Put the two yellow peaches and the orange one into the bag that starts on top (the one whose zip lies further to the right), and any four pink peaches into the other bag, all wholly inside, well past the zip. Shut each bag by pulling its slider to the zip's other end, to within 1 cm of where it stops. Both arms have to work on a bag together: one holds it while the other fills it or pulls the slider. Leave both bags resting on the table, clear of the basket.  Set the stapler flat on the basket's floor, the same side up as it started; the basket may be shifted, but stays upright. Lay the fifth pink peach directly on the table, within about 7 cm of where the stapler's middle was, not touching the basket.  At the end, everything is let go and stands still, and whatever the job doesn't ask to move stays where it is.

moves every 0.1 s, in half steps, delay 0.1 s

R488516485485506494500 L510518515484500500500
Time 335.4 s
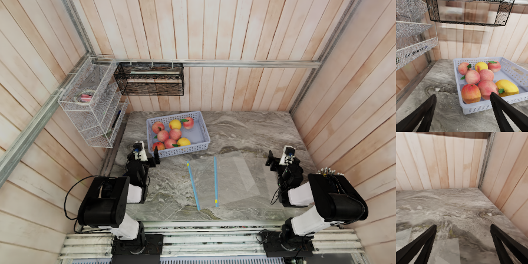C552 R604694370518517597598498482093 L438689375497514599600494504094

R477534470471514489500 L519536528468500500500
R457534455462518482500 L530536549458502501500
R453532443459522476500 L537526560456502499500
R474534447461522476500 L529522547460502498500
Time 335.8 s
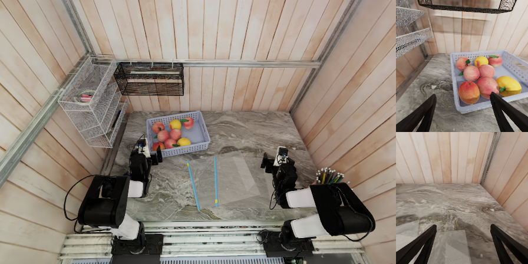C552 R593696366519527594598490483093 L442693382498528596600495503094

R478526450465524476500 L529528545458502499500
R473514455469522477500 L533538545454502499500
R459498458476518481500 L538536550456502499500
R453490459480516482500 L542534554458504499500
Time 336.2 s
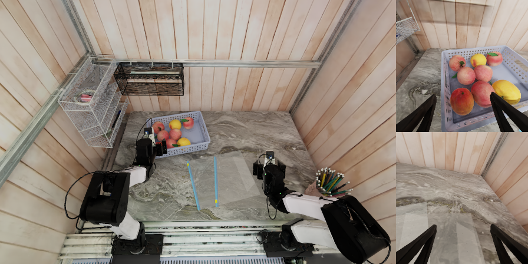C552 R583698359524539589596476484093 L448693392501543590600495501094

R455490459480518482500 L540534554458504499500
R453490459482516482500 L540534554458504501500
R453490461482516482500 L542534556460504500495
R455496459480516480500 L544536555460504498495
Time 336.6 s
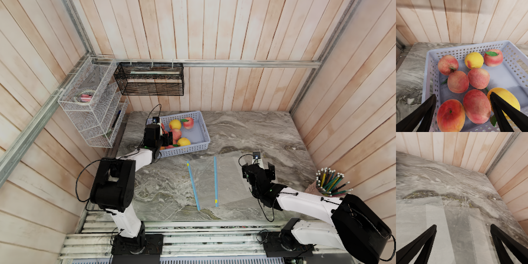C552 R570696355527545585594469487093 L454695403504557582600495499092

R455496459480514480500 L542538554460504498500
R455494459480514480495 L538528554470504497500
R457496459480512480495 L536514556480504498500
R457496459480512480492 L537504560488504497500
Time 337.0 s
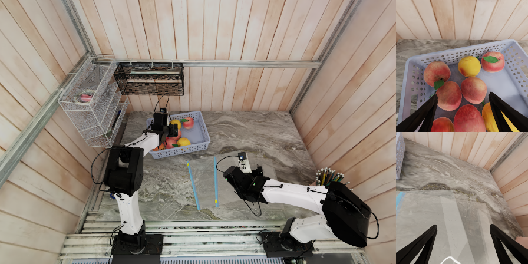C552 R556695350530553579592462491089 L460697415505567574600495498089

R482496468486512481495 L529504541490504497500
R481494470486510481491 L518506518492502497500
R470496467484508480491 L508512497492502499500
R448496468482506480493 L506510495494500499500
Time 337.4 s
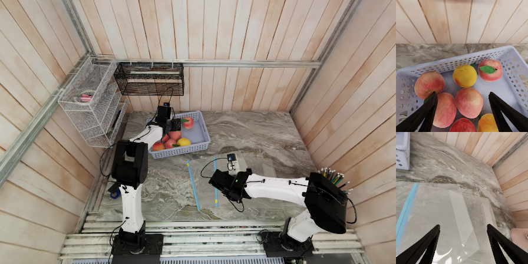C552 R548696346535557574589455492077 L462697421506569573600494497089

R437500461477504478491 L506506499
R443502458475506477491 L506504501
R451504457475506475493 L506504501
R451504457475506473491 L506502503
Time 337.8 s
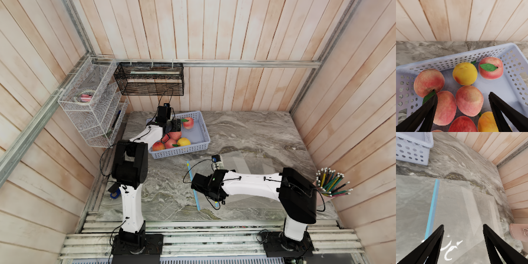C552 R532697342537562569587451497066 L463697420506570571600494497089

R455504459475506473491 L506500501
R460500464477506474492 L504498502
R476498468481504476500
R487496475486502479493
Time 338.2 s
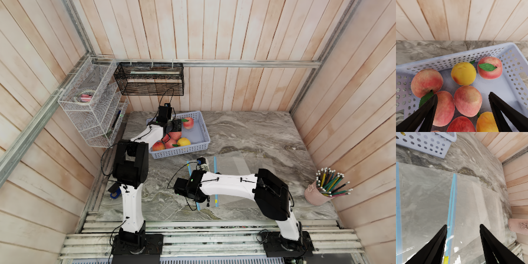C552 R520699338541567562584446502055 L464698420507570571600493497089

R494496483490502483495
R495496489494502487500
R495496491497500488500
R497496492497500488500
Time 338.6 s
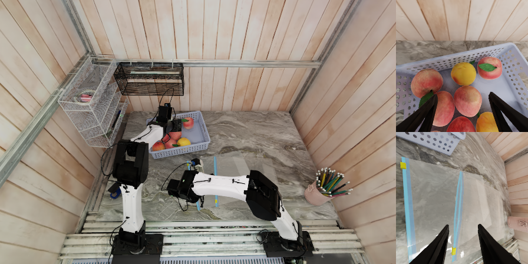C552 R516699337542568560584445504051 L464698420507570571600493497089

R497496492497500488500
R497496494499500488500
R499498494499500488500
R499498494499500488500
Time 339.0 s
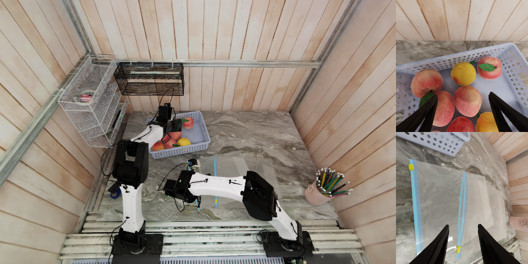C552 R513700337541569560584446504051 L464698420507570571600493497089

R505496493499500488500
R509496495499500488500
R515494494499500488500
R515494494499500488500
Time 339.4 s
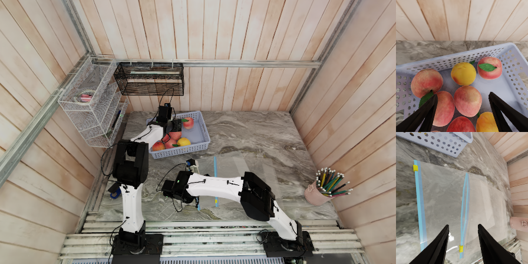C552 R511700337541569560584446505051 L464698420507570571600493497089

R515494494499500488500
R515494494499500488500
R513496494499500488500
R510496497499500492500
R506498499
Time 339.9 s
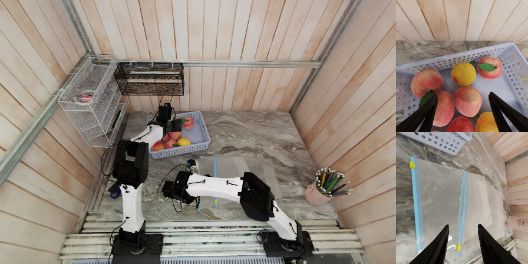C552 R513700336544568559582442505051 L464698420507570571600493497089

R504496502
hold
hold
hold
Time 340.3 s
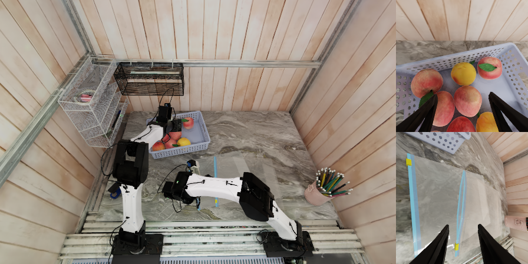C552 R513699336545567559581441505051 L464698420507570571600493497089

hold
R507516525505502493490
R517534546508504485490
R520544556510504483494
R525548560510506483491
R518540552509504487491
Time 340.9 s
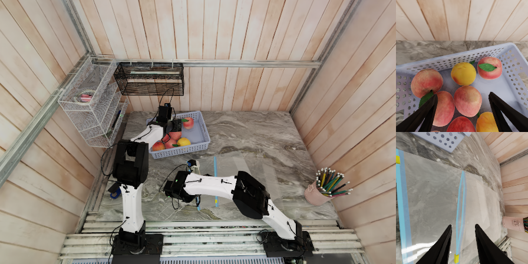C552 R516706342552562559576435502037 L464698420507570571600493497089

R513532543507502489495
R508528535507502491500
R506522532505502493500
R505516524
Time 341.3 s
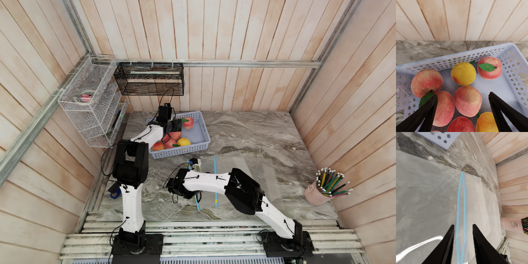C552 R518711347557557559572431498033 L464698420507570571600493497089

R508512517502500498495
R511510511502500500495
R515512506
R521512504500500496500
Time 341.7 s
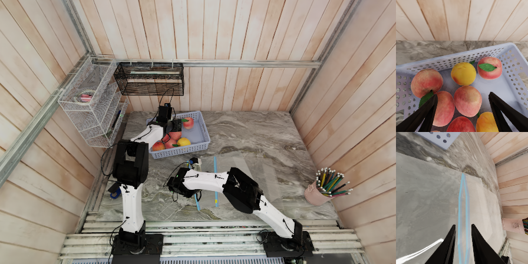C552 R519713348557557559572430497028 L464698420507570571600493497089

R521508504
R517502506
R513498507
R505492508
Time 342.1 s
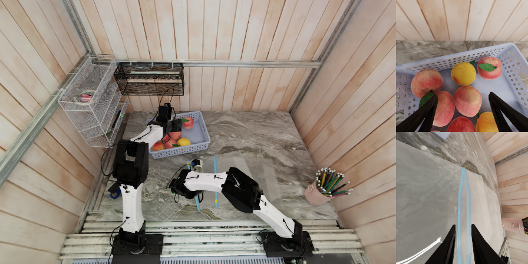C552 R522715347559556558570429498028 L464698420507570571600493497089

R503488508
R503488508
R505486508
R503486506
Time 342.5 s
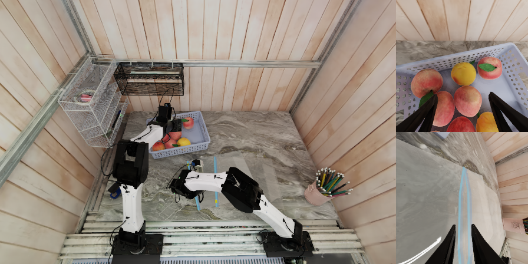C552 R522716348559556559570429498028 L464698420507570571600493497089

R500486504
R498488502
R498494500
hold
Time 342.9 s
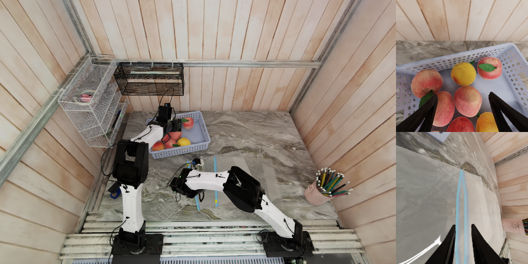C552 R522714348558556559571430497028 L464698420507570571600493497089

hold
hold
R512502499
R520504498
R524502499
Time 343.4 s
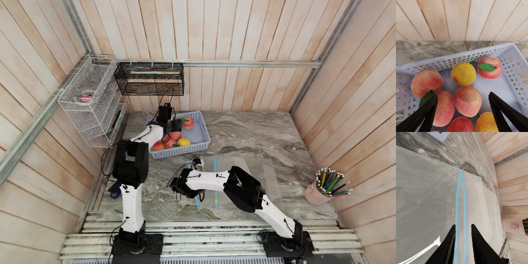C552 R524714348559556559570429498028 L464698420507570571600493497089

R516498502
R511498505
R510502503
R512506503
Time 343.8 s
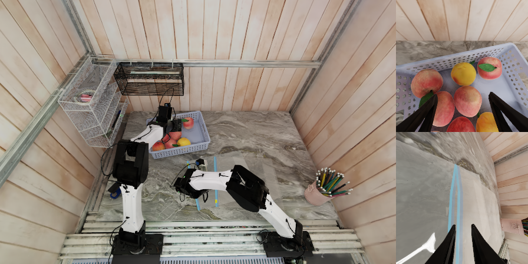C552 R527714348558556559570429498028 L464698420507570571600493497089

R510506503
R504504504
R498500504
hold
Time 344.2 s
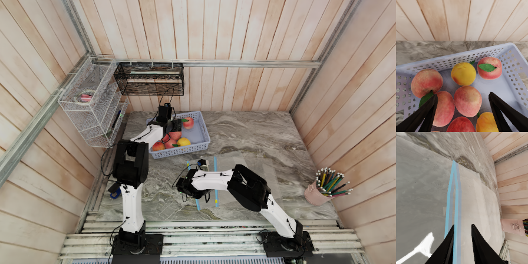C552 R528715348558556559570429498028 L464698420507570571600493497089

hold
hold
R500498502498500500472
R500498502498500500472
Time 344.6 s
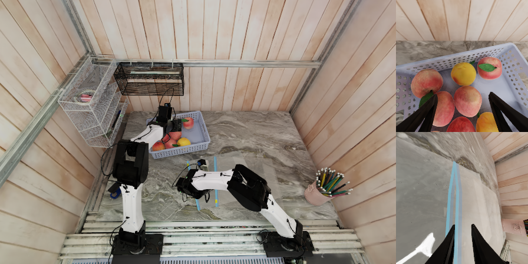C552 R528715348558556559571429498011 L464698420507570571600493497089

R500500500498500500489
hold
hold
hold
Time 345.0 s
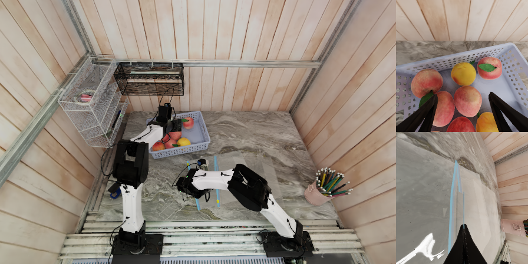C552 R528715348558556559570429498001 L464698420507570571600493497089

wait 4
R497482510495490507499 L503528510489498505500
R494464523491478513499 L506558519475496511500
R493458527491476513499 L508570517471496513500
R494446535490472517499 L505584509469496512500
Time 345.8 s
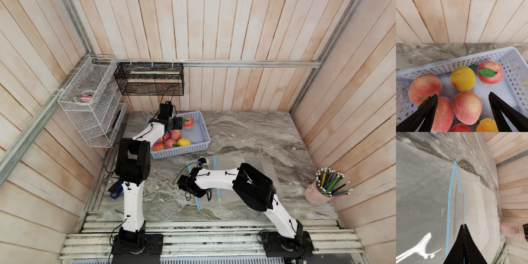C552 R529709350552560561573432505001 L465700427506571570600495497089

R494448539488468517499 L502584502471498509500
R500460532487470513499 L497564508477498507500
R500452540488466517499 L495558511480498504500
R499452544486462520499 L493556509480498504500
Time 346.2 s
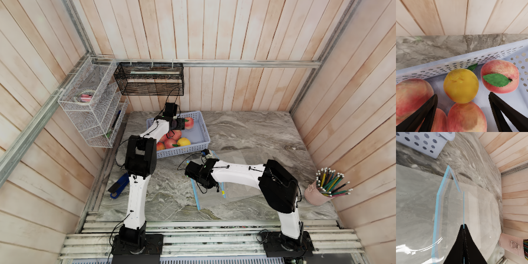C552 R531699355538566565578440517001 L467709430504578563600497497089

R500462538488466517499 L494552505482498504500
R501460548488464521499 L495552507484498504500
R502466554489460523499 L495550509486498504500
R502478550488464521499 L495542509488498503500
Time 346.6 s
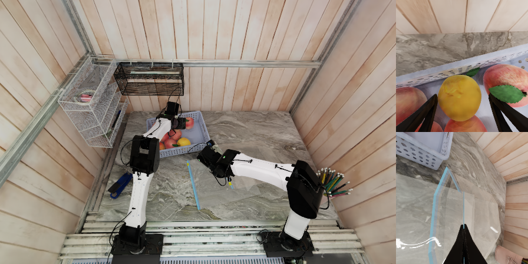C552 R536690361523573564579448532001 L468713434503579561600498497089

R504476558491462523499 L492534499490498503495
R503478562491458527499 L489528489488498503495
R502484556491458525499 L488524485490498503491
R509480563491458527499 L490522487490498503491
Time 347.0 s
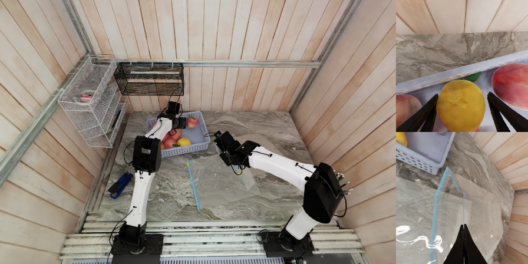C552 R544686370508579561579458544001 L468714436503580560600498497082

R505478564491456529499 L490524487490498503491
R503478562491456531499 L490524487490498503491
R506464568494460533499 L491522489492498503491
R504460572496458535499 L491520491494498501491
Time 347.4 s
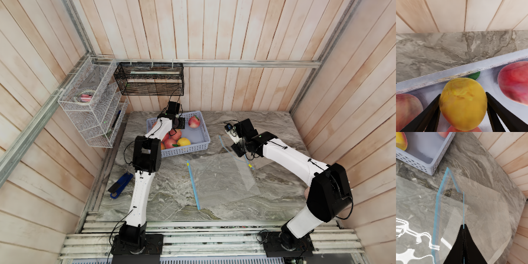C552 R552684379492583555577470557001 L468715436503580560600498497072

R504468568494460533499 L491518491494498501491
R509484563487464532499 L491518491494498501495
R508492555483466528499 L491518491494498501495
R506492550483470528499 L493518491494498501495
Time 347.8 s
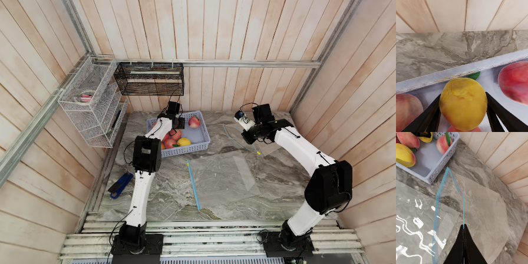C552 R559677390475582551573482565001 L468715436503580560600498497071

R496484537483478528499 L493518491494500501506
R488482521483484526499 L493516491494500501500
R483484512483488524499 L493516491494500503500
R481496506486490520499 L493516491494500503500
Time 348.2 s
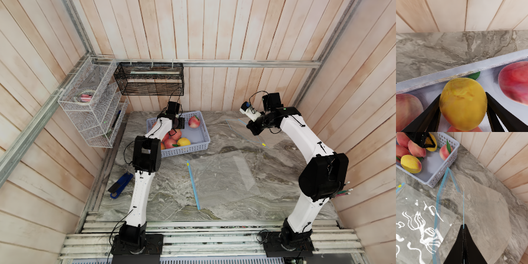C552 R562671395465582545571492570001 L468715436503580559600498497071

R481502506490494517499 L495516492
R479506508491494513499 L493516493494500503500
R477500515495496513499 L495514492
R478494521497496512499 L495514494
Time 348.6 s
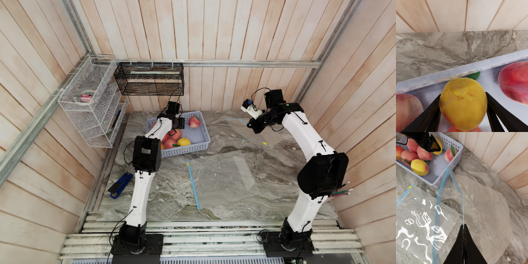C552 R562669394462583542571497571001 L468715436503580559600498497071

R478496519499498512499 L495514494
R476496519499498512499 L495514494
R478502519497498512499 L495514494
R478502519497498512499 L495514494
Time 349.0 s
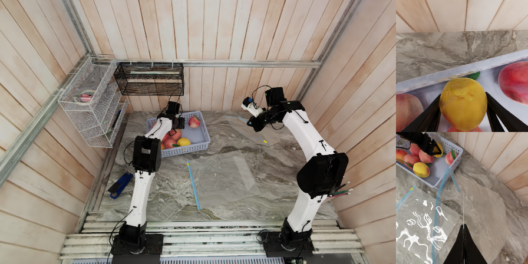C552 R562667394461582542571497571001 L468715436503580559600498497071

R480506520499498512499 L495514494
R480514518497498510499 L495514494
R480514518497496510499 L495514494
R480514518497496510499 L495514494
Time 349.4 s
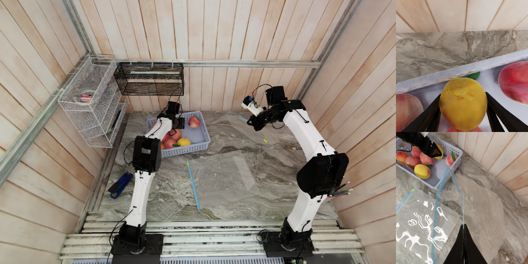C552 R561666395460581542571498570001 L468715436503580559600498498071

R484512516499498508499 L495514494
R487504511501498506499 L495514494
R493494509 L495514494
R497492506 L495514494
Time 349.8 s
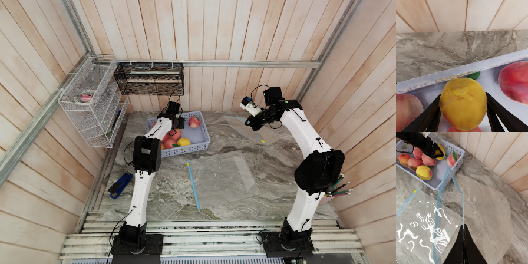C552 R559668396457581540570502571001 L468715436503580559600498498071

R499496506 L495514494
L495514494
L495514494
L495514494
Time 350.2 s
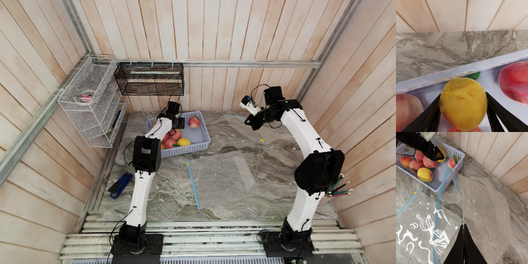C552 R559667397456580541570502571001 L468715436503580559600498498071

L495514494
L495514494
L496470504512498499500
L499428512530498495500
L502384498544500493500
L509338487555500490500
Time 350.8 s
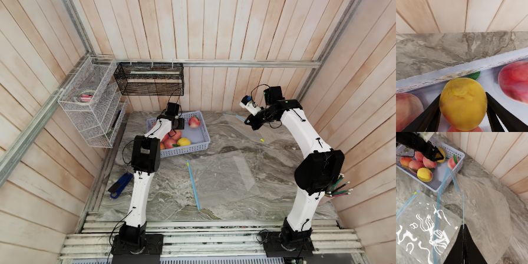C552 R559667397456580541570502571001 L467715434504578563600497498071

L514340498549502492500
L523346526547504491500
L532356549547504491500
L531366545543504491500
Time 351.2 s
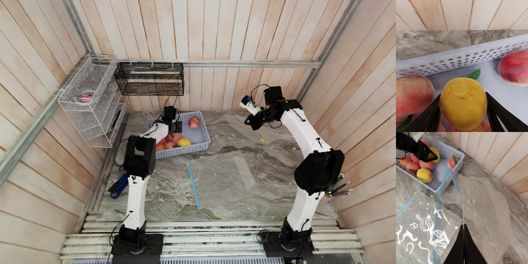C552 R559667397456580541570502571001 L464711428503575566600497499071

L557346520543514487500
L556344518543516487500
L551350520539514488500
L571346506539522488500
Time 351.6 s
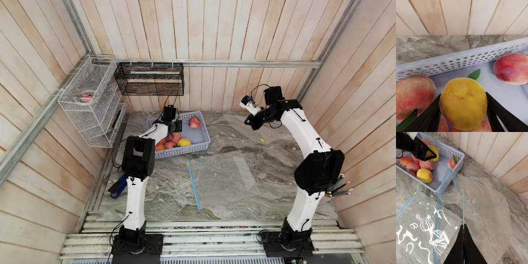C552 R559667397456580541570502571001 L466705427505572569600496498071

L590358494535530486500
L582372495533528488500
L590364498533530486500
L594364497532532484500
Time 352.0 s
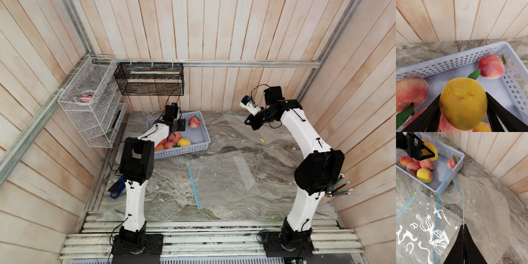C552 R559667397456580541570502571001 L473699424513570571599493488071

L576376499531526486500
L563386503529520489500
L582374493531528486500
L609358484532536484500
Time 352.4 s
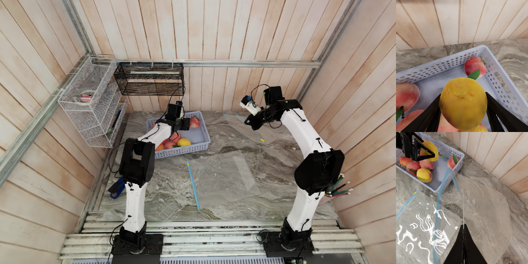C552 R559667397457580541570501571001 L480695422520568571598491481071

L603360484532534484500
L581370491531526486500
L587360488532530484500
L568370496530524485500
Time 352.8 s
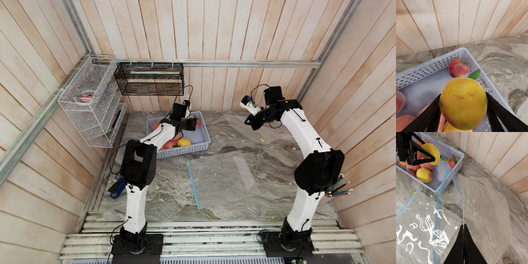C552 R559668397457580541570501571001 L491690419531565569594489469071

L595350487532534482500
L585350490534528482500
L572354496534524484500
L573354490534524482500
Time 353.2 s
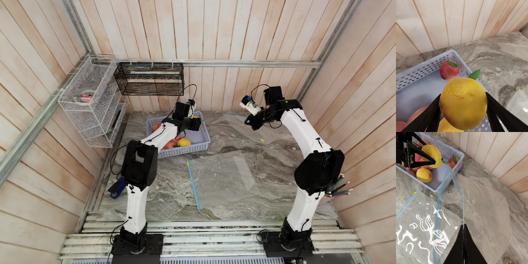C552 R559668397457580541570501571001 L498686416539564567591486460071

L558364498532520484500
L575354490534526482500
L567356490534522482500
L560364493532520484500
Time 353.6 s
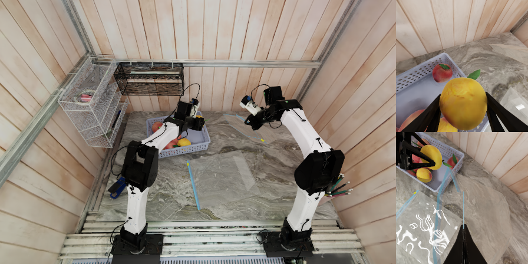C552 R559668397457580541570501571001 L503684415544562565588485455071

L569356486534522482500
L557360492534520482500
L552362494534518482500
L546364497532516484500
